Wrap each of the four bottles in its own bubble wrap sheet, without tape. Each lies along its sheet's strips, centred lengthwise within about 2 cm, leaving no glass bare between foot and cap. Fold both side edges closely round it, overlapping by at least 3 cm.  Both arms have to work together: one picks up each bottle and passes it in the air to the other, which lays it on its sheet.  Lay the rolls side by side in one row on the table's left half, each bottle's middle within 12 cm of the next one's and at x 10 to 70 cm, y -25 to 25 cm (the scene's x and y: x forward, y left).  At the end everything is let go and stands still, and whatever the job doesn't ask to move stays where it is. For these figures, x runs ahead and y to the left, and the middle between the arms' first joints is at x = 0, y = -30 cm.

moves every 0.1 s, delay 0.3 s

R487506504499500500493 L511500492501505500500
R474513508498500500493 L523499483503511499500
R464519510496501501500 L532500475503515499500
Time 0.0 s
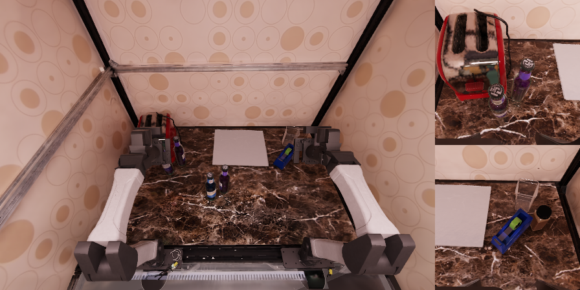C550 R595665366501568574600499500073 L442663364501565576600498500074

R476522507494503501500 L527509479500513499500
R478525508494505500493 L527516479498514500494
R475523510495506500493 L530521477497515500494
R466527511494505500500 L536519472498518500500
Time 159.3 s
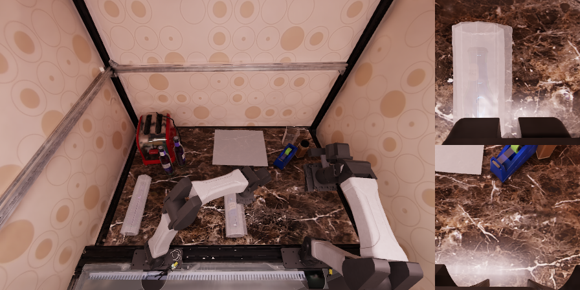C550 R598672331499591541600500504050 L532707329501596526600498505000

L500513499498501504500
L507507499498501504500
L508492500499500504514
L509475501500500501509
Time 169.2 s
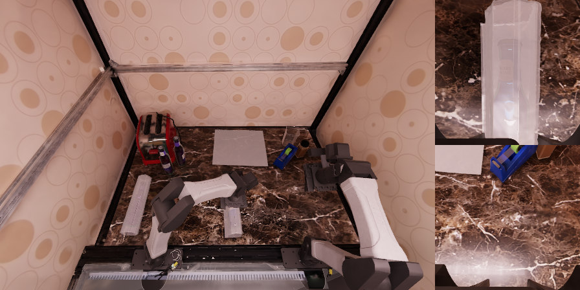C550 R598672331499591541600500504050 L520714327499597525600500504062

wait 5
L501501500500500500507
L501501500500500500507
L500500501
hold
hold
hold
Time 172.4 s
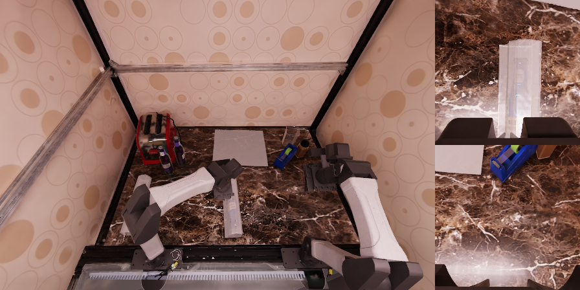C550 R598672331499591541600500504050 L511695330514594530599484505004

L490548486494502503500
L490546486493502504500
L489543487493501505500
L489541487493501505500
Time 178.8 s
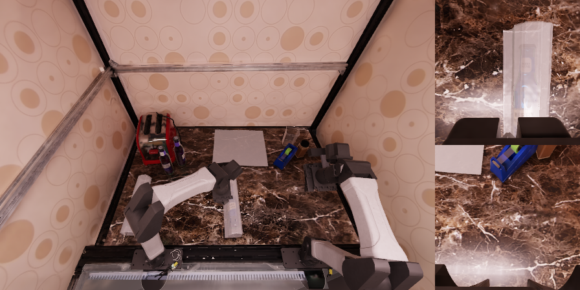C550 R598672331499591541600500504050 L511698326510597521599489503000

L520485508506498502500
L519486507506498501500
L517487506505498501500
L516488505504498501500
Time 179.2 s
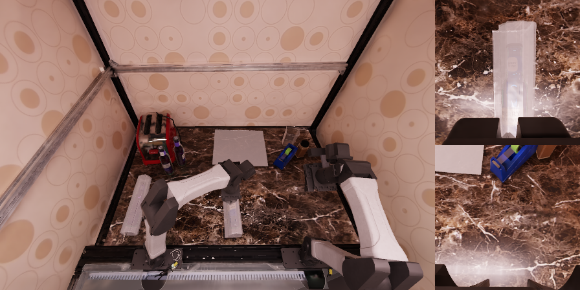C550 R598672331499591541600500504050 L517697327502598520600498502000

L517488505504498501500
L516488505505498501500
L513488504505499499500
L510489504505499498500
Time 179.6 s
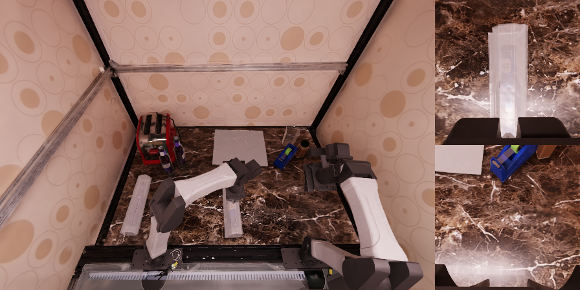C550 R598672331499591541600500504050 L520696327498598520600502503000

L508489504505499498500
L508489504504499498500
L508489504504499498500
L507491503504499498500
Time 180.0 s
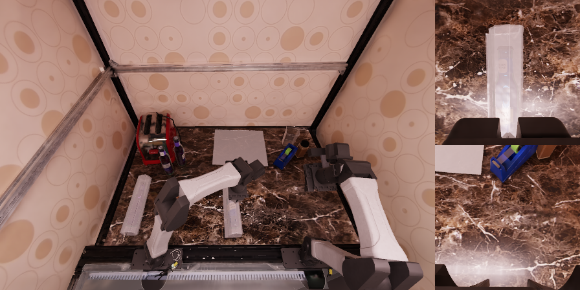C550 R598672331499591541600500504050 L522696327496598521600504503000

L503496501
L501498500
hold
hold
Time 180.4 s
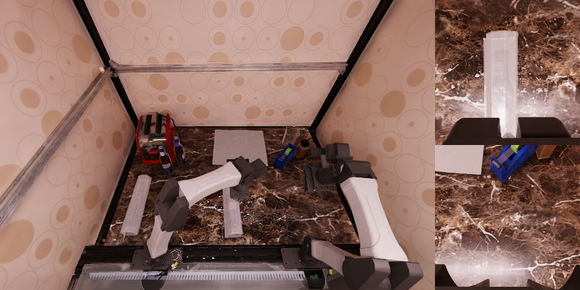C550 R598672331499591541600500504050 L524693328497597524600502504000

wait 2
L498501500500500499518
L495503499500500499518
L492505499499500498533
L488507498499500498516
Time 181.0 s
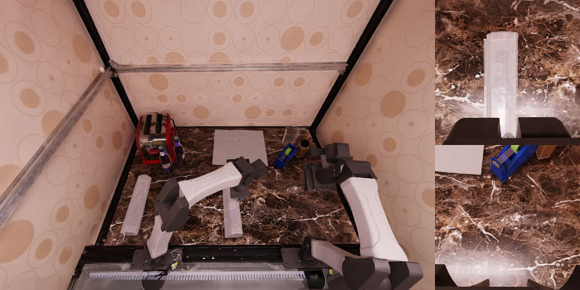C550 R598672331499591541600500504050 L524693329497597525600502504002

L486505497499500498527
L486501497499501497516
L486501498499501496527
L486503498499501497516
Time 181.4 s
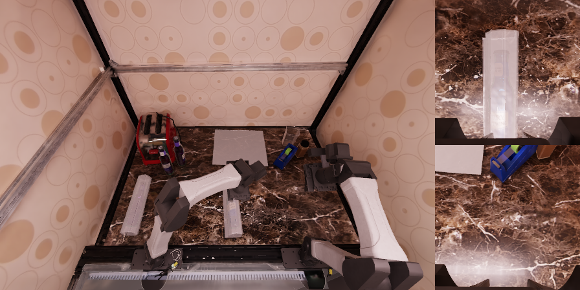C550 R598672331499591541600500504050 L523696328497597525600502504043

L487509497499501498508
L489514497
L489518497
L490519497
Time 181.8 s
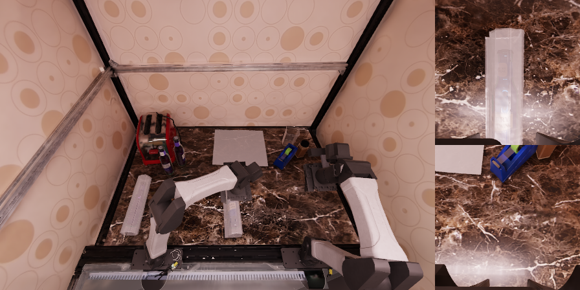C550 R598672331499591541600500504050 L521698328500597526600499504075

L490518498
L490519498
L490520498
L490521497
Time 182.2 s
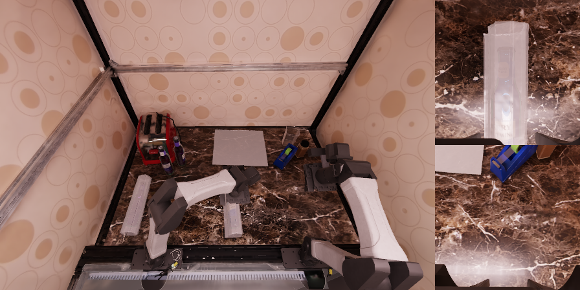C550 R598672331499591541600500504050 L521704328500596527600498504074

L490519497497501500500
L489518497497501501500
L489518497496500501500
L490517497497500501500
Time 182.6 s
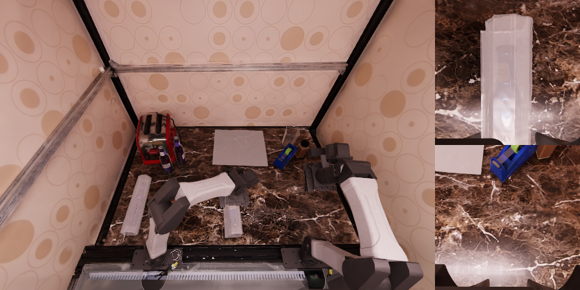C550 R598672331499591541600500504050 L521710328502596528600497504074

L490518496496500501500
L489519496496501502500
L489520496496501502500
L488521496496501502500
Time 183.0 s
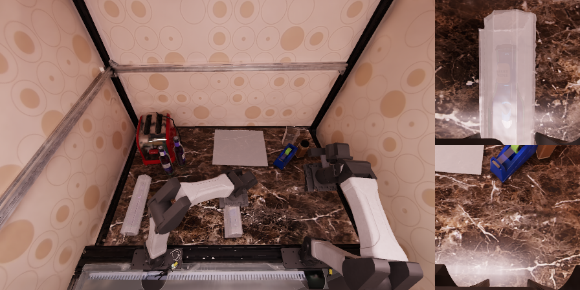C550 R598672331499591541600500504050 L521712328503596528600496504074

L488519495496500503500
L488519495496500503500
L489520496496500503500
L488518496496500503500
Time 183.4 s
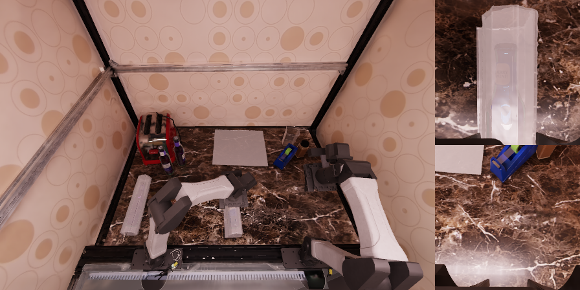C550 R598672331499591541600500504050 L521714328504596528600495504074

L488516496496500503500
L489514496496500503500
L489513496496500502500
L489513496496500502500
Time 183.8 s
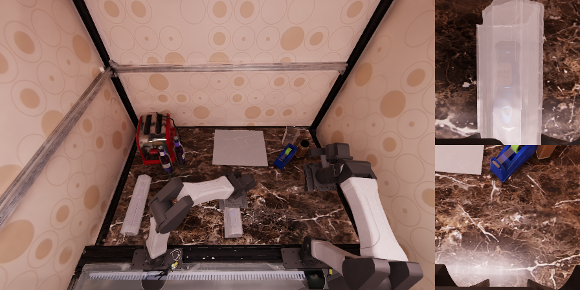C550 R598672331499591541600500504050 L521716328503596528600495504074

L489513496496500502500
L492510497497501502500
L496506497
L497503498
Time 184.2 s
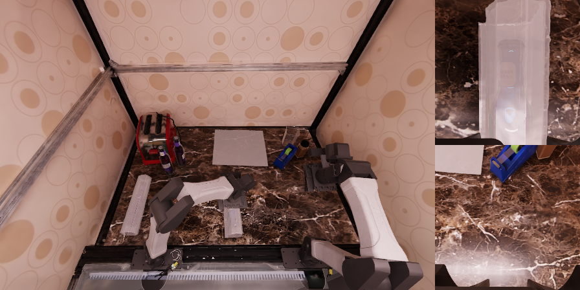C550 R598672331499591541600500504050 L519718328502596527600496504074

L497503498
L497503498
L497503499
L497503499
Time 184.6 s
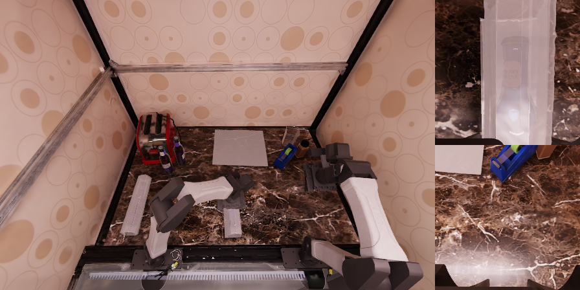C550 R598672331499591541600500504050 L519719328502597525600497504074

L497503499
L497503499
L497503499
L497503499
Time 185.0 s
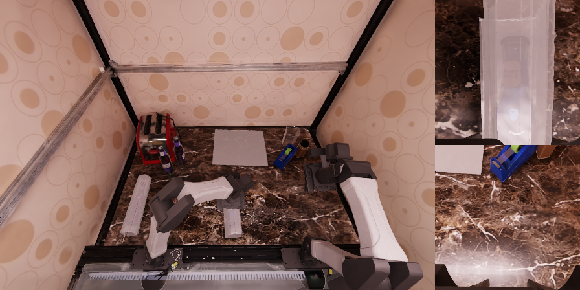C550 R598672331499591541600500504050 L519719328502597525600497503074

L497503499
L499502499
L502502499
L504502499
L507502499
L507502499
L506502500
L506501501
L505501501
L506501501
L506501500
L506501500
L505501501
L505501501
L506501501
L506501500
L506501500
L506501501
L505501501
L505501501
L507501500
L508500500
L508500501
L509499501
L509498501
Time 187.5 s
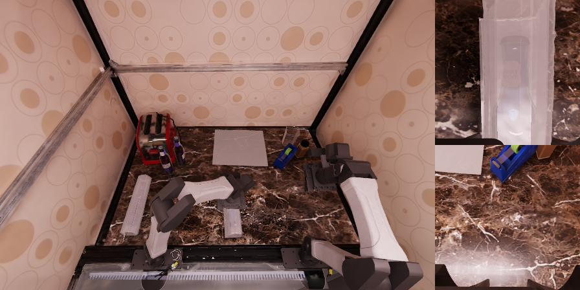C550 R598672331499591541600500504050 L519719328502597525600497503074

L509497502
L510496501
L511495502
L511494502
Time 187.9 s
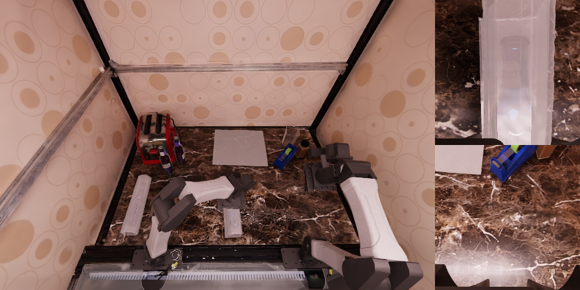C550 R598672331499591541600500504050 L519719328501597524600498503074

L511492502
L512491502
L513489502
L513488502502499498500
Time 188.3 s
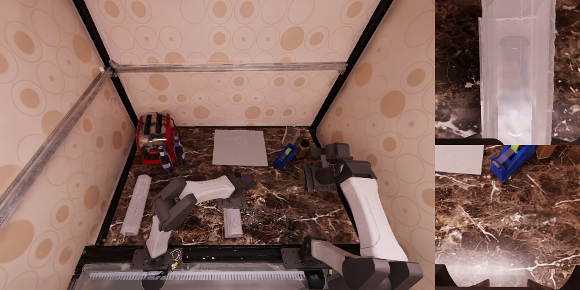C550 R598672331499591541600500504050 L519719328500597524600499503074

L513486502502499497500
L514485502502499497500
L515483502502499497500
L515484502502500497500
